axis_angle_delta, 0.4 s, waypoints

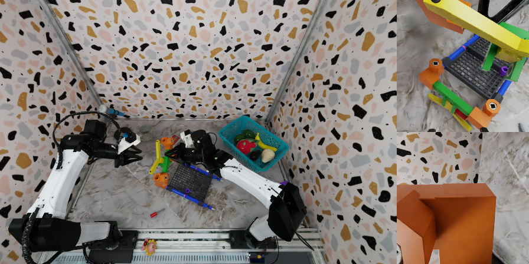R 273 63 280, 23 90 -36, 9 -39 -92, 16. L 264 184 291, 24 -76 -60, -95 -31 1, 33. Camera -114 -55 889, 64 -1 -76, 0 -100 1

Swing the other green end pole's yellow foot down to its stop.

right position: -1.0 -2.0 3.5; rotation: -0.40 0.26 -0.88 7.8; gripper: 0.1
left position: -3.0 -2.0 5.0; rotation: 0.09 0.59 0.80 36.9; gripper: 3.2
